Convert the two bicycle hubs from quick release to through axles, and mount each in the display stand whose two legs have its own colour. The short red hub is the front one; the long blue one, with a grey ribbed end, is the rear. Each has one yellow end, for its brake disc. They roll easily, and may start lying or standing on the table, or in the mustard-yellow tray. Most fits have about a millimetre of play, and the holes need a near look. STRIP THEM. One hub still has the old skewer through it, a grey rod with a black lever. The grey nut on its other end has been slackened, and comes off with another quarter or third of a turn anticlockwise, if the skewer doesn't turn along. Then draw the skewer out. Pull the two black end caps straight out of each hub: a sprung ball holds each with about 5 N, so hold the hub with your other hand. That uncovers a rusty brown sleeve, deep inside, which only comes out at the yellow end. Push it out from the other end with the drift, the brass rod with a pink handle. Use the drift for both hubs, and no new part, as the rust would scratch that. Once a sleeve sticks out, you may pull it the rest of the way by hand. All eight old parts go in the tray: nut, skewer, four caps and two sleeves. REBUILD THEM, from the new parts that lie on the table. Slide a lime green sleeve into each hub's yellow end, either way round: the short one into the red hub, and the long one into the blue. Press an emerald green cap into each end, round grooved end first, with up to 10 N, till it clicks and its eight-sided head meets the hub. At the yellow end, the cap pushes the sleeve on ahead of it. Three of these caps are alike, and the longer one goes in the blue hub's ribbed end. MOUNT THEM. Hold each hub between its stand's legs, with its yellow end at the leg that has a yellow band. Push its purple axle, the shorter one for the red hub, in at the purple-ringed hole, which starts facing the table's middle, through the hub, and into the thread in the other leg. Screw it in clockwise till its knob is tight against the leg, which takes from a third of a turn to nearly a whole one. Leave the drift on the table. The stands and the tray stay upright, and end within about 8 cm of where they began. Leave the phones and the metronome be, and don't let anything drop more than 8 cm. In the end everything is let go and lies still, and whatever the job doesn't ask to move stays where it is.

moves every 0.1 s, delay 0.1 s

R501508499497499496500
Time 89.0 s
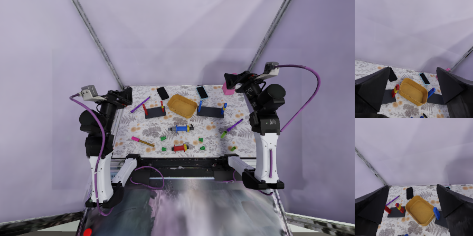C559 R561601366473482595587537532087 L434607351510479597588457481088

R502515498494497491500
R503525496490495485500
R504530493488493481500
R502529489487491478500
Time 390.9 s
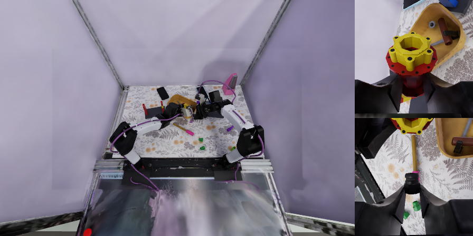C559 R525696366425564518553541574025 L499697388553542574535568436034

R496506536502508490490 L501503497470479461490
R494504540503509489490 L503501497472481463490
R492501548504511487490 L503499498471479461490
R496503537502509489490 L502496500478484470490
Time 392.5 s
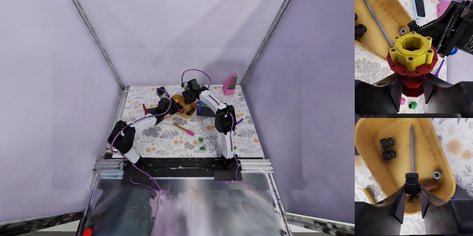C559 R512711409462581544583509554025 L499698388552545573562422504034

R495519532510512495490 L500498499480484469490
R497515527509510496490 L500498497486489477490
R498512523509508497490 L501499495490492484490
R497512521508507498490 L500500494493494488490
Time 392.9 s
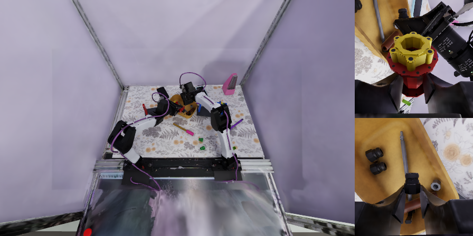C559 R511719414470582549587503549025 L500698388552545573536411529034

R497514518507506498490 L501501493494496490490
R498514515506505498490 L500500494497497493490
R499515512505505498490 L499499495498498495490
R500515510504504498490 L499498496500499497490
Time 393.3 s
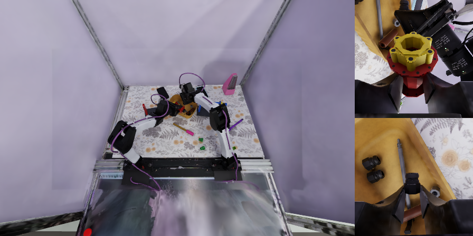C559 R510721417471580553588501547025 L500698388552545573528411536034

R501518508503504498490 L499499495
R502522505502504497490 L499499495
R503525504501504497490 L499499495
R503525503501504497490 L499499496
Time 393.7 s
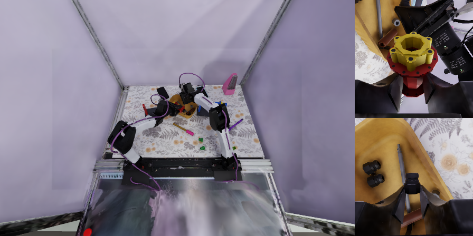C559 R509721419470578555588501547025 L500698387552545573527411536034

R503521503501504497490 L500498497
R503518503501504497490 L501498499
R503515503501504497490
R503515503501504497490
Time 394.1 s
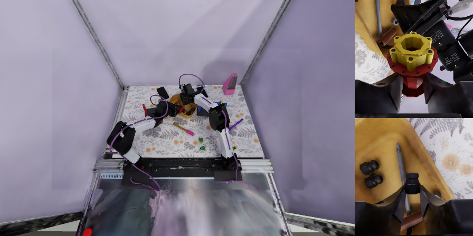C559 R509723419470578555588501547025 L500697387552544573525410535034

R503515503501504497514
R503515502501503497512
R503511501500502498511
R502505501
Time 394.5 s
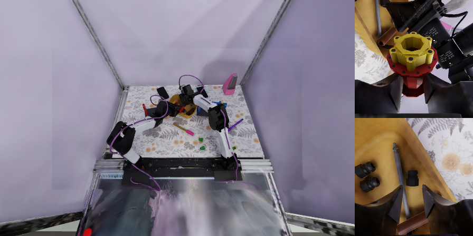C559 R509727419473578556590499544036 L500697387553543573525410535034

hold
R500497501
R500498500
hold
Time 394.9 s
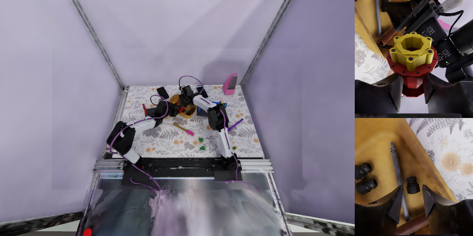C559 R510728419474579556590498544037 L500697387553543573525410535034

R500498500
R500498500
hold
R500498500
R500498500
hold
R499498499
R499498499
R499498499
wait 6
R500498500
R500498501
R500498501
R500498501
R500498501
R500498501
R499498501
R499498501
R500488501
R500477501
R500463501
R499451501
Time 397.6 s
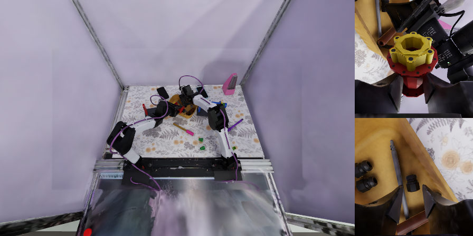C559 R510726419475579555590498544037 L500697387553544573525410535034

R506442498501499501509
R514436494500497501509
R525433482499493503507
R536431473499488505500
